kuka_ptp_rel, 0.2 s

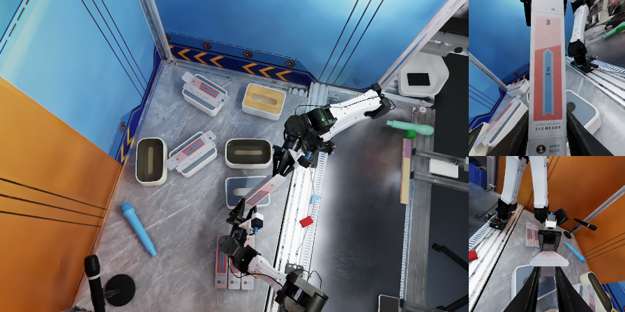R joints 34 42 43 -23 -40 -47, 151 -73 279, 24 93 -28, 85 -6 52, 25. L joints -23 90 34 39 73 46, 232 31 170, -12 -99 -9, -86 15 -49, 48. Camera 250 190 1299, 6 -28 -96, -98 -20 0

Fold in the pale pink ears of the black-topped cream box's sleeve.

R: PTP_REL {A1 1.72, A2 0.88, A3 -0.78, A4 2.57, A5 2.24, A6 1.11}
R: GRIP(23.6)
L: PTP_REL {A1 0.00, A2 0.00, A3 0.00, A4 0.00, A5 -0.08, A6 -0.15}
L: GRIP(36.4)
